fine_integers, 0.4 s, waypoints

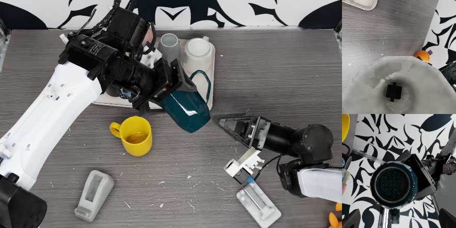R 294 -93 237, 26 96 14, -50 1 86, 93. L 341 -2 258, 2 -70 -71, 21 -69 69, 83. Camera 1 19 860, 45 -1 -89, -1 -100 0
29420,-9326,23696,-2140,17417,18657,9282,34052,-230,25825,23492,2544,-752,8258

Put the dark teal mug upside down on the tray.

29325,-9297,23601,-2112,17461,18686,9376,33983,-76,26220,23479,2448,-605,6624
